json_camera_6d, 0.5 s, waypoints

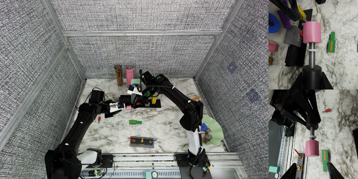R 3 97 762, -68 65 34, 0 -46 89, 52. L -107 132 779, 61 16 78, 13 94 -30, 30. Camera 887, -1 -63 -78
{"right": {"position": [0.003, 0.097, 0.762], "rotation": [-0.730, -0.606, -0.315, 0.000, -0.462, 0.887], "gripper": 0.052}, "left": {"position": [-0.107, 0.132, 0.779], "rotation": [0.781, -0.285, -0.556, 0.132, 0.945, -0.299], "gripper": 0.030}}

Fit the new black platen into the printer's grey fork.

{"right": {"position": [-0.028, 0.110, 0.769], "rotation": [-0.704, -0.571, -0.422, -0.025, -0.574, 0.819], "gripper": 0.053}, "left": {"position": [-0.107, 0.132, 0.779], "rotation": [0.780, -0.286, -0.557, 0.132, 0.945, -0.300], "gripper": 0.000}}
